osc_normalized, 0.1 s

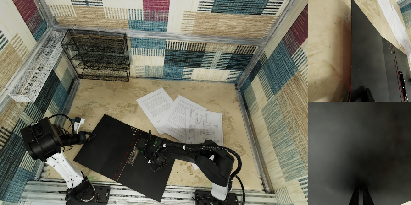R 152 -25 17, 1 -4 -100, 56 -83 4, 5. L 293 351 25, 46 -75 -48, -26 -63 73, 18. Camera -110 11 967, 57 0 -82, 4 -100 3

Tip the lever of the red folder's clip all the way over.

[-0.004, 0.043, 0.031, -0.029, -0.085, 0.058, 0.22, -0.002, -0.003, -0.001, -0.007, 0.001, -0.013, 0.71]
